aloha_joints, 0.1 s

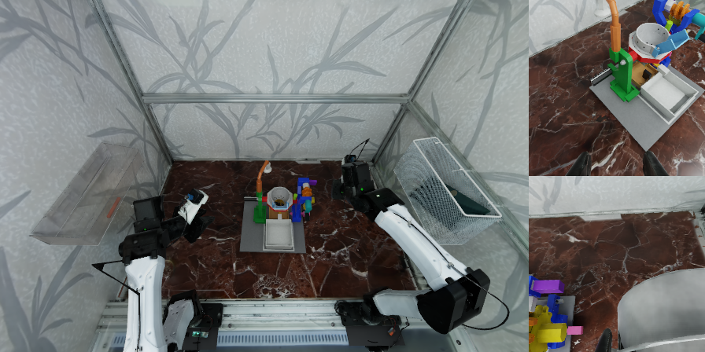R joints 20 77 73 -39 19 15, 373 -226 260, 75 -7 -65, -8 -100 1, 7. L joints 15 51 60 -57 44 38, 237 242 278, 63 -56 -54, -67 -74 -1, 37. Camera -111 61 894, 64 -1 -77, -1 -100 0
[0.256, 0.892, 1.055, -1.000, 0.773, 0.665, 0.39, 0.351, 1.337, 1.276, -0.682, 0.333, 0.263, 0.08]

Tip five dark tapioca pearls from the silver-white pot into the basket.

[0.256, 0.892, 1.055, -1.000, 0.773, 0.665, 0.40, 0.290, 1.279, 1.228, -0.804, 0.336, 0.137, 0.00]
